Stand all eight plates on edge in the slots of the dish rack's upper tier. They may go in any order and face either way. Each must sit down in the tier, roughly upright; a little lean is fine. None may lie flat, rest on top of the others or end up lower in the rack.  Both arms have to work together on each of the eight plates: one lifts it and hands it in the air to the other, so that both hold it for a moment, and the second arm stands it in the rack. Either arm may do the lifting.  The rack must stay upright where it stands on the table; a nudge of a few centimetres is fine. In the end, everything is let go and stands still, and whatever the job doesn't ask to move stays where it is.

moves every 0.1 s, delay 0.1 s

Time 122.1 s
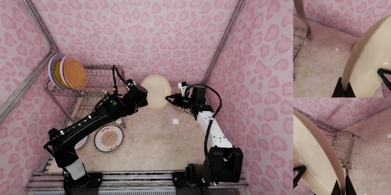C550 R528652378422533553553581527006 L492641370523558578590458505006

hold
hold
hold
hold
R498500499
hold
R498500499
R498500499
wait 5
R499500499500499501526
R499500499500499501526
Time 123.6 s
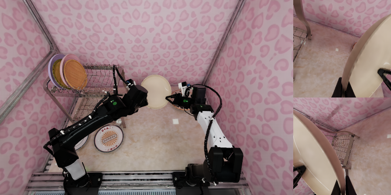C550 R528652378422533553553581526009 L492641370523557579591458504006

R502499498500499500519
R509499499 L498495498
R519495492 L497495497
R527491486 L497495497
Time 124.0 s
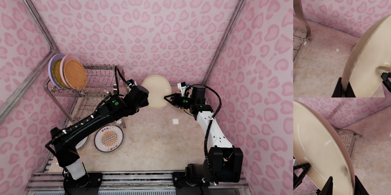C550 R527652376420532551550582527031 L493642371522557579591458505006

R539492483 L497495497
R543496484502502498500 L497495497
R534501488 L497495498
R531512493498502498500 L495491498501499500495
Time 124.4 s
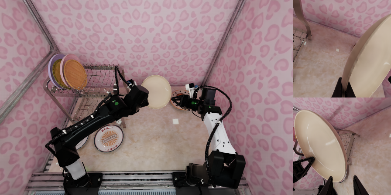C550 R539649372421531553550582526031 L493642371522557579591458505006

R532519499497504499500 L492487498502498500495
R530521503496505499500 L491484498503498501495
R532530510493509500500 L487475499506496501495
R529538513491511502500 L483465500508494502495
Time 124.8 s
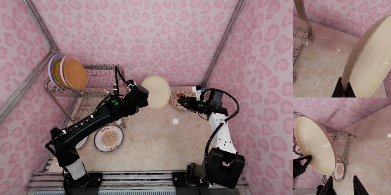C550 R547652371423531555550583523031 L492642371520558579592460506006

R530542515490513503500 L481460500510494503495
R533544519489516503500 L478456500511493504495
R535541523490518502500 L475458499511492506495
R536540523490519501500 L474459499511492507495
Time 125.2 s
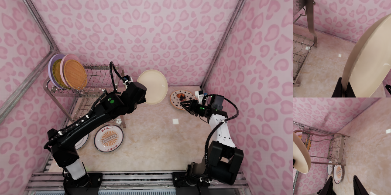C550 R553662373426532559547588511031 L487633372514551585592462508006

R537541524490520501500 L472458499512491508495
R538542524490520501500 L470456499512491509495
R539543524490520501500 L468454499512490509495
R539543523490521501500 L466453499513490509495
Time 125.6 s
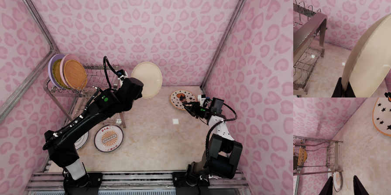C550 R560673378433535565543590496031 L480621373504542591593466511006

R539543522490521500500 L466456500512489511495
R538543521490521500500 L466459500511489512495
R533533517492517499500 L473467500508491509495
R533534517492518499500 L472471502507490509495
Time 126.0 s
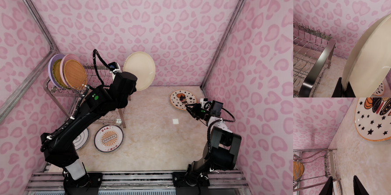C550 R567683383441539571538591482031 L472607373494530595594471515006

R534535517492519500500 L470474503506490511495
R537542519491520501500 L467471504507489512495
R532537514491517500500 L476479503505491511495
R533536515492518500500 L474477502505490510495
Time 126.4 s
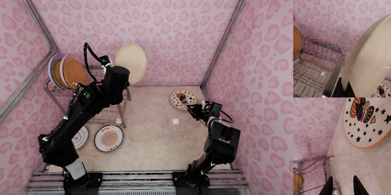C550 R572690387447541574533590473031 L463600373484524596595476521006

R534536517492519500500 L469473502506489509495
R537542519491521500500 L463470504507487510495
R537543518490521500500 L458474504505485511495
R536537518492520500500 L455475502504485512495
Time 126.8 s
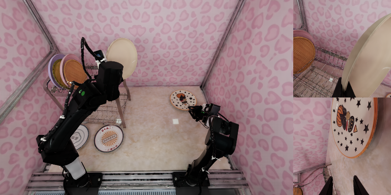C550 R577701392455547576525588460031 L453593375470516594594486532006

R534528518494518499500 L457478500503486511495
R530518516496514497500 L455483499501485511495
R525511512498511496500 L455489500498485511495
R521507508499509496500 L463494501497487510495
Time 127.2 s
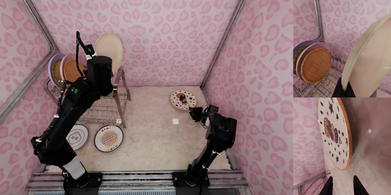C550 R581709395462550577517586452031 L439587376454510588589496546006

R519509506499508496500 L464502503495487511495
R518510504498507496500 L463506503493487511495
R518510504498507496500 L468506502494489509495
R517510503498507496500 L466507502494488509495
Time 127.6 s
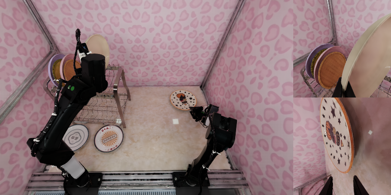C550 R582708396463550579517587453031 L426589378441509580580509559006

R517510503498507496500 L468510502493488510495
R515508503498505496500 L471509502493489509495
R512505502499504497500 L474508502494490507495
R508501502500502498500 L479507502495492506495
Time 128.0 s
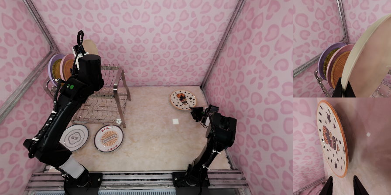C550 R585710396467552579517585451031 L416593379431509572572521567006

R502501500 L481507502496492506495
L484506501497493505495
L487502500498495503495
L491499499500496502495
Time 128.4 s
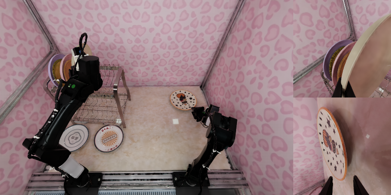C550 R587711397470553580517585450031 L410597380424508564563531571006

L492499498500497502495
L492501499499497502495
L491501499499497502495
L491501500499496502495
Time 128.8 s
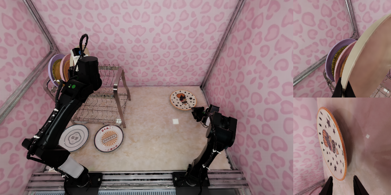C550 R587711397470553579517585450031 L407598380422507562560535572006

L493501500499497502495
L495500500
L498499500
L499498499
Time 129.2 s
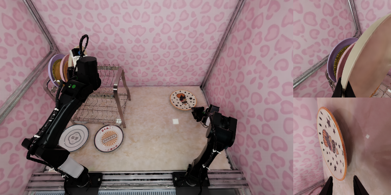C550 R587711397470553579517585450031 L405599381420507559557537573006

L499497498
L499497498
L499498498
hold
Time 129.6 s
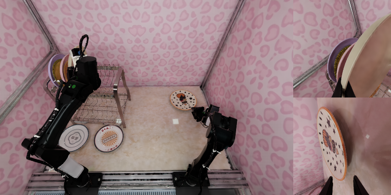C550 R587711397470553579517585450031 L405598381420507559557537573006

hold
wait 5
R500502501 L500502501500500499495
R500505503 L499504501
R498509508501500500500 L498507501500500497495
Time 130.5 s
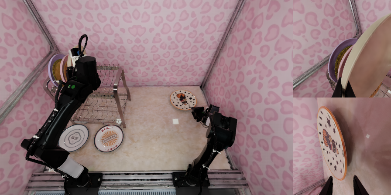C550 R587711397469553579517585450031 L405598380419506559557536574006

R497511513502501499500 L496510501500500497495
R496508518 L497514501499500496495
R495504523503501499500 L498515502500501496495
R497500525503502499500 L499518502499502497495
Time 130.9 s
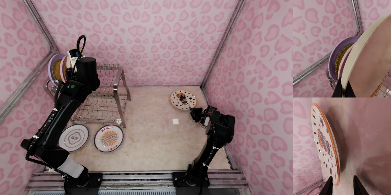C550 R585716399468552579518585451031 L403600379419508558556534575006

R498499524502503499500 L500519503499502497495
R499500518501504499500 L500517503500502497495
R499500514500504500500 L500514502501502496495
R501500509499504500500 L499515501501501495495
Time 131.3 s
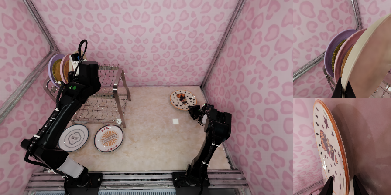C550 R583716405468551580519586453031 L403606380419510558557535574006

R503500506499504500500 L499513501502501494495
R503500504499503500500 L500512500501501495495
R503500504499503500500 L500513501500502496495
R502500504 L501513501499502496495
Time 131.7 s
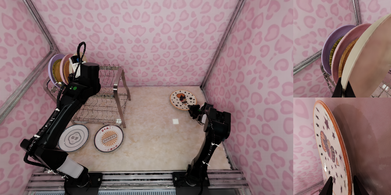C550 R583717406468551580519586453031 L402608380419512558558532575006

R502500503 L500513501499502496495
R501501502 L500512501499501496495
L499512501498501496495
L499513500498501497495
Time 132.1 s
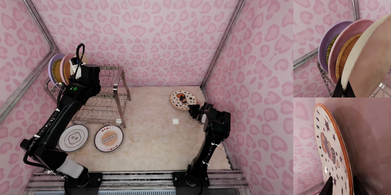C550 R584716407470551581518586452031 L402611380420515559560528575006

R501500500500500500469 L499511500498500498495
R500500500500500500469 L499509500
R500499500500500500488 L499506500497500500495
R500499500500500500495 L499506500497500500495
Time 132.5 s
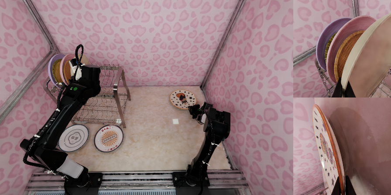C550 R584717407471551581517586452006 L402613380421516559561526575006

R500500500500500500495 L499506500497500500495
R500500500500500500495 L499505500497500501495
L499504500497500501495
L499503500497500501495
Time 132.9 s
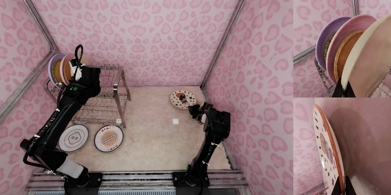C550 R584717407471551581517586452006 L402613380421517559562525575006

L499503500497500501495
L499503500497500501495
L500502500497500502495
L500502500497500502495
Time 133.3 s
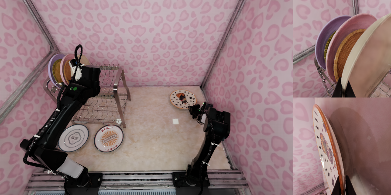C550 R584717407471551581517586452006 L402613380422518559562525574006

R500493500 L500501500498500501514
R500487500501500501495 L500501500498500501511
R500473500503500501495 L503500499499500501508
R500458499504500502495 L508496499
R499444499506499502495 L518493492504500499500
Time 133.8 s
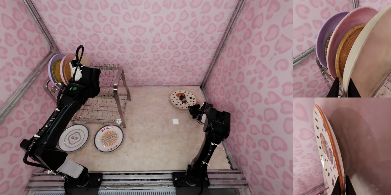C550 R584717407471551581517586451006 L401615379421519558561531573017

R499432501510499502495 L524491485504500499500
R499434506513498500495 L523491486505500498500
R491431505517495501495 L522491478505503498500
R483431501519492502495 L521492470504505498500
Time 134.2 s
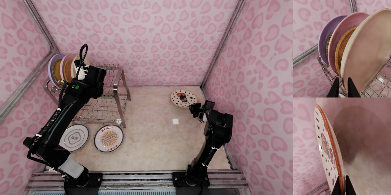C550 R583709405470554579512584447006 L407613376422519559562531572016

R483438500518492502495 L519492473504506498500
R472439494519489503495 L519488470508509494500
R463441491520486504495 L517486468511510490500
R465446492519486504495 L514488473511509490500
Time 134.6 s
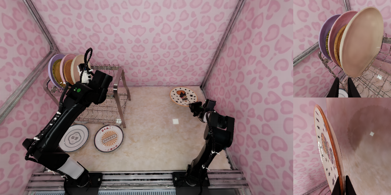C550 R580702402467550580510586450006 L414612369427520565568533566016

R462441492522485504495 L524496479511510486514
R462435492524485504495 L531505485511510483514
R468437493524487503495 L531508490509509485508
R465434491525485503495 L534510489509510482500
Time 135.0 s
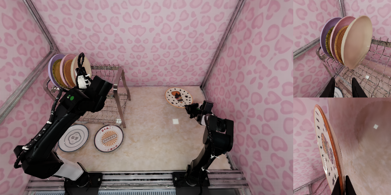C550 R570699397458545579508588453006 L421610362436520574577520561030

R462434490525485504495 L536512488510511480500
R467440490524486503495 L532511489509510482500
R464439488524485503495 L534512487509510480500
R463438486524485504495 L536510487511510477500
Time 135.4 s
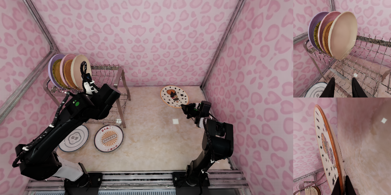C550 R561692394450537578506592460006 L430614359446523581584508553030

R468442487523486503495 L534509488509509479500
R465440485524485504495 L536511488509509478500
R463439484525485504495 L538511489510509476500
R467443484523487503495 L537512490508509478500
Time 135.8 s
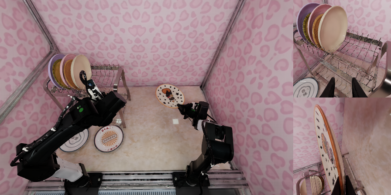C550 R552687390442530576504594466006 L440617356457524587589493545030

R465441482524486504495 L539511490508509476500
R465440481524486504495 L540510489509509474500
R469443481524487504495 L538510489508509476500
R467443479524487504495 L540512489508509475500
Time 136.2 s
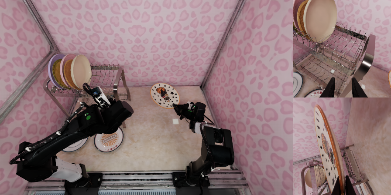C550 R544682387435523573501596471006 L450621353467524591591480538030

R467442478524487504495 L542511490508509473500
R470444479524488504495 L540510491507509474500
R469443477524487504495 L542510491507509474500
R468443476524488505495 L544510491507509472500
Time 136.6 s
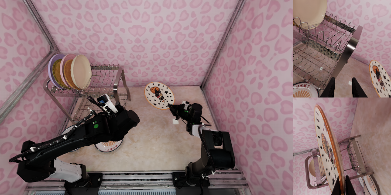C550 R534676382427514567498597477006 L462628350480524595589464528030

R471446477523489504495 L542509491506509473500
R470445475524489505495 L543510492506509472500
R472445475524490505495 L545510494506509471500
R475448476523491505495 L543510494505509473500
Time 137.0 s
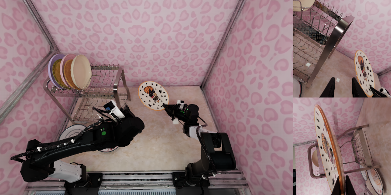C550 R524670377420506560495598483006 L472634348490522597583449520030

R482451480522493505495 L541508496505509474500
R489455484521495504495 L539507497504508476500
R494459486520497503495 L536508497503508479500
R495462487519498503495 L533507497503507482500
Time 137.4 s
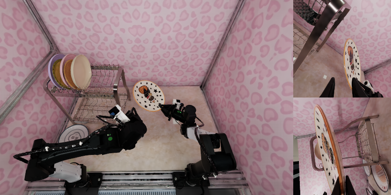C550 R518666374417501555492599487006 L481639348499519598574434513030

R495463487518498503495 L528505496502507484500
R497463488518498502495 L523503496502506487500
R499464489518498502495 L520502496501506488500
R500464489518499502495 L519503496501505489500
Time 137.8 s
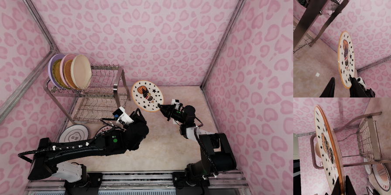C550 R517665373416499554491599487006 L486641348503517599567427510030

R500464490518499502495 L519505496501505490500
R500465490518499502495 L519506496501505490500
R500465490518499502495 L519507496501506490500
R500468491517499501495 L517504495501505491500
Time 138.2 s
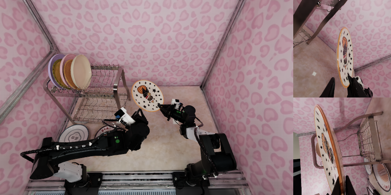C550 R517663373416498554491599490006 L488643349505516599564424509030

R500475493514500501495 L514501495501505492500
R500484495510500501495 L512500494500505493500
R500492498506500500495 L511500494500505494500
R500497500 L510500494500504495500
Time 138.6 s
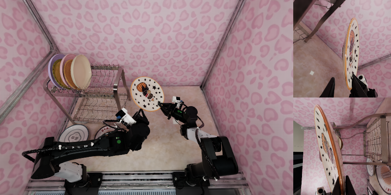C550 R516657370415491552490599501006 L490643349506515599562422508030

L510500494500504495500
L508500495500503495500
R501501502 L506501497500502496500
L503501499
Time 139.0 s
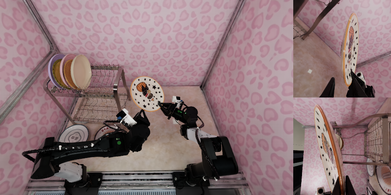C550 R516656370415490551490599503006 L491643348509515598560421507030

hold
hold
hold
hold
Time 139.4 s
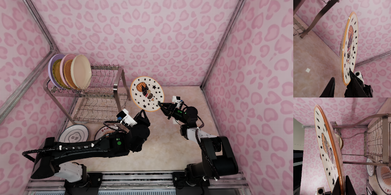C550 R516656370415490551490599504006 L492643348510515598558419506030

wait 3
L500501501500500499500
L500502503499500498500
L501504510499500497500
L501505518498500496500
L502505524499500496500
L501503527499499497500
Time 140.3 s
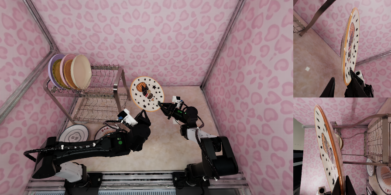C550 R516656370415490551490599504006 L493645350511516598557418507030

L502500524
L502497518
L502492516
L502490515502501497500
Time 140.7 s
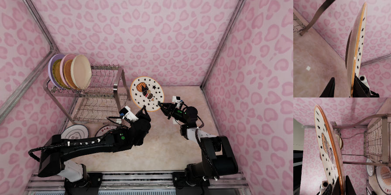C550 R516656370415490551490599503006 L493649356510518598556418509030

L502490515
L502490514
L501490513
L501489512
